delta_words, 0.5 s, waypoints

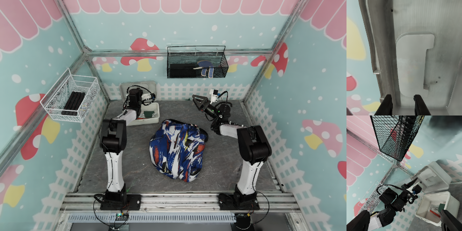R 134 605 607, -77 -21 60, 17 84 52, 84. L -237 686 760, -11 21 97, -1 98 -21, 29. Camera 881, 1 78 62, 100 -1 0

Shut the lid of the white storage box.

R right 0 tipaway 0 open 1 L left 2 up 32 near 1 tipaway 5 ccw 1 tipright 1 open 1
